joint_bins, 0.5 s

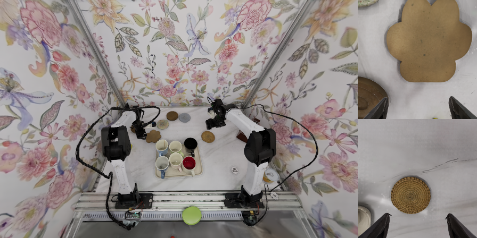R joints 15 117 103 -62 0 -1, 434 -189 112, 22 6 -97, 26 -96 0, 78. L joints 4 121 97 -64 4 73, 411 325 52, 4 -7 -100, -93 -36 -1, 77. Camera -62 60 793, 64 0 -77, 0 -100 0

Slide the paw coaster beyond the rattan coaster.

128 128 128 128 128 128 210 129 129 123 134 126 142 208
